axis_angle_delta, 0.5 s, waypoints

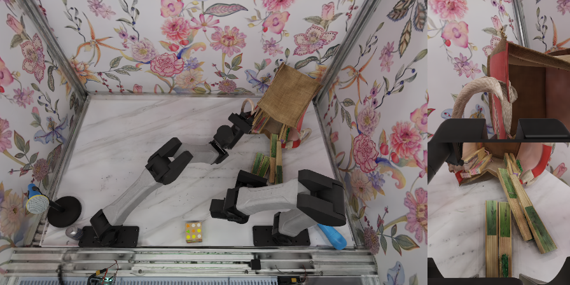R 151 -204 50, 79 -38 -48, -40 -92 7, 53. L 471 -235 126, 70 -63 33, -61 -77 -19, 6. Camera -198 -43 932, 54 -2 -84, -1 -100 2

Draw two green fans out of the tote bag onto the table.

right position: 1.8 -5.9 11.2; rotation: 0.13 0.57 0.81 17.6; gripper: 5.3
left position: 0.6 -3.0 5.1; rotation: 0.88 -0.47 -0.08 12.7; gripper: 0.0
